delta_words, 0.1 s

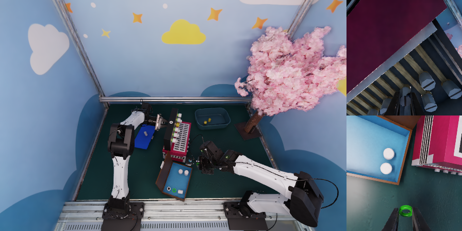R 148 800 332, -35 89 30, 7 -30 95, 20. L -7 737 557, 99 13 -11, 17 -64 75, 15. Camera 903, 1 76 65, 100 -1 0

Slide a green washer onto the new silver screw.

R left 14 up 23 away 36 tipaway 12 ccw 11 tipleft 7 close 6 L right 5 down 2 near 2 tipnear 1 cw 1 close 6
